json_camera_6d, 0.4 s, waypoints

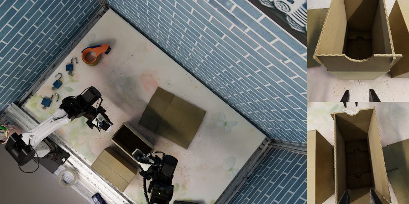R -43 243 1111, -47 -37 80, 70 -71 8, 23. L -209 111 1190, 62 53 58, -61 79 -8, 24. Camera 1355, 0 -8 -100
{"right": {"position": [-0.043, 0.243, 1.111], "rotation": [-0.541, -0.599, -0.590, 0.699, -0.711, 0.082], "gripper": 0.023}, "left": {"position": [-0.209, 0.111, 1.190], "rotation": [0.497, 0.303, -0.813, -0.609, 0.790, -0.077], "gripper": 0.024}}

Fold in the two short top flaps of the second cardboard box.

{"right": {"position": [-0.074, 0.217, 1.159], "rotation": [-0.580, -0.616, -0.533, 0.701, -0.711, 0.058], "gripper": 0.024}, "left": {"position": [-0.205, 0.112, 1.173], "rotation": [0.487, 0.314, -0.815, -0.616, 0.785, -0.065], "gripper": 0.024}}
